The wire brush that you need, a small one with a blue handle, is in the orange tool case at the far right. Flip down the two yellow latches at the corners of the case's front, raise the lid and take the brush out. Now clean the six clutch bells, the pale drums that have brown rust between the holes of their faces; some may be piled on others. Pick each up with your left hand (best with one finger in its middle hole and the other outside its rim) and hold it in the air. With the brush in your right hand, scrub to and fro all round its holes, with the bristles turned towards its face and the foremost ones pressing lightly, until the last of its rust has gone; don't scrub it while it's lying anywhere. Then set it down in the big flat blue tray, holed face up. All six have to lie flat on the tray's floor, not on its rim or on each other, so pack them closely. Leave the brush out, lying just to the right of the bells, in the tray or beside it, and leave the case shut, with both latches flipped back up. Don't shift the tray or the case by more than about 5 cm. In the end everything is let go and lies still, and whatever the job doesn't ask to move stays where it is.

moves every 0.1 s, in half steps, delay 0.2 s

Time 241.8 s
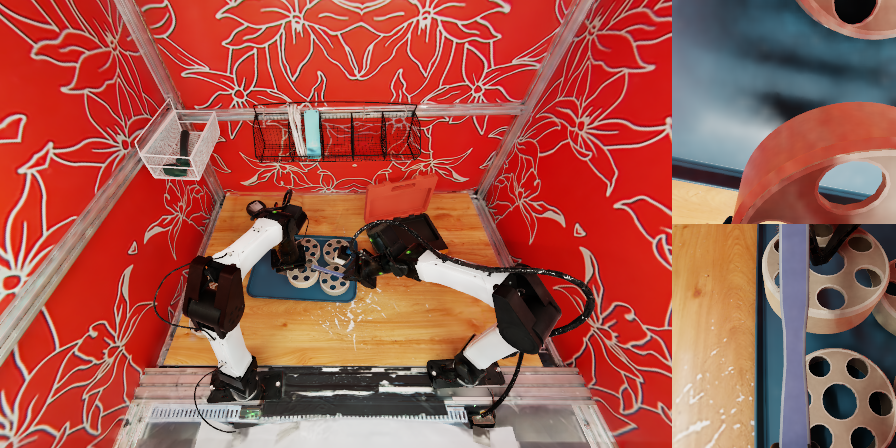C551 R502685347426566510513500599012 L461696357500600500598500518041

hold
hold
hold
hold
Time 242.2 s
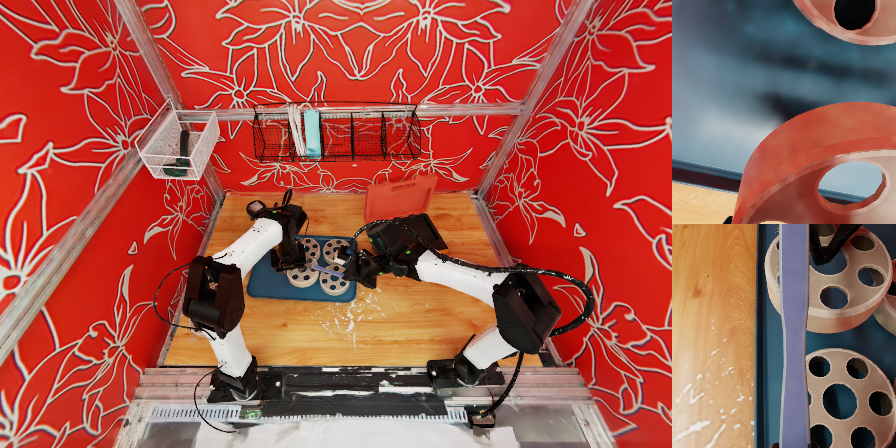C551 R502685347426566510513500599012 L461696357500600501598500518041

hold
L497504497498486499490
L493506496498472499490
L488510495498458499490
L485514493497452500490
L482522490497448500490
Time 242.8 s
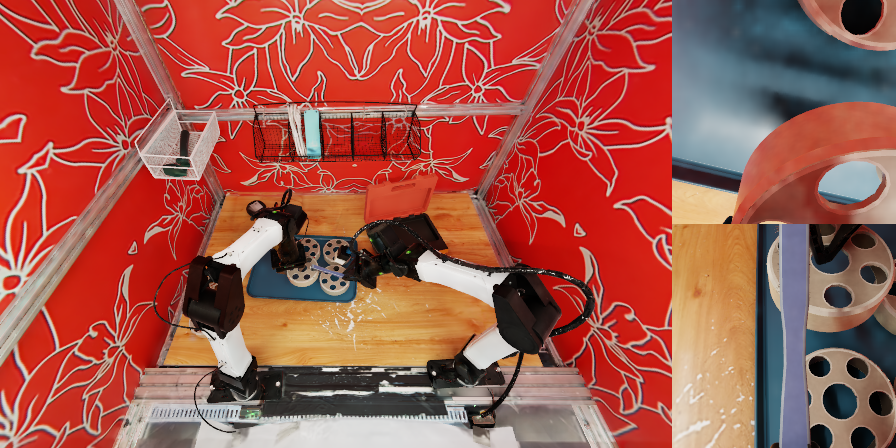C551 R502686347426566510513500599012 L461696358500600501596500526041

L482528490497446500490
L489544491498458499490
L494550495500472500490
L498544499501484498490
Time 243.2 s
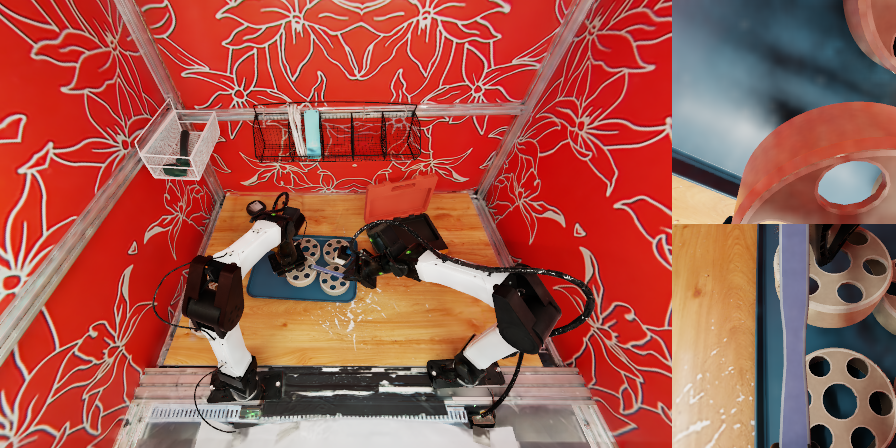C551 R502686347426566510513500599012 L459699357499600500589501546041

L502538501501492498490
L504538501
L503540497
L502536494
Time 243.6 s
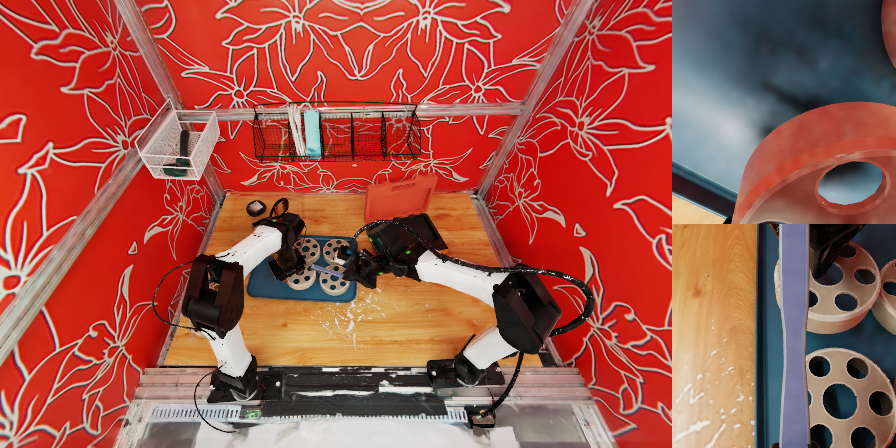C551 R502686347426566510513500599012 L459705357500600501585499553041

L501536493
L502538491493498502490
L502540491493498502490
L502540491493498502490
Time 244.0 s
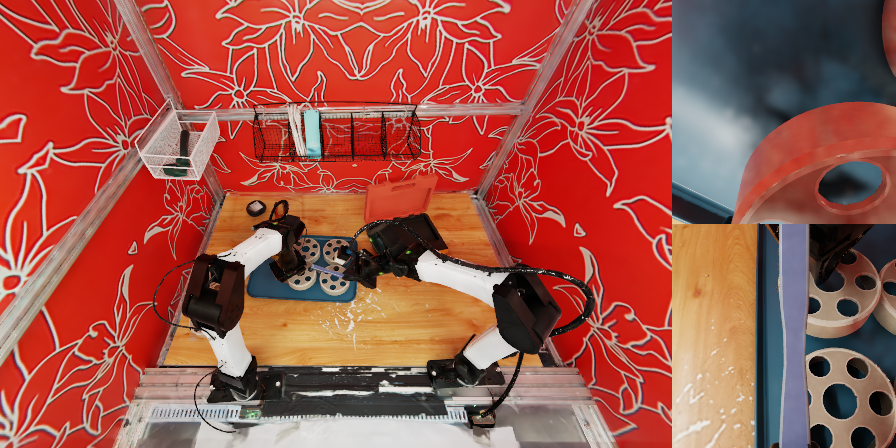C551 R502686347426566510513500599012 L459707357500600502584499554041

L500538490493498502490
L500532490493500502490
L500526487493500502490
L500524487493500502490
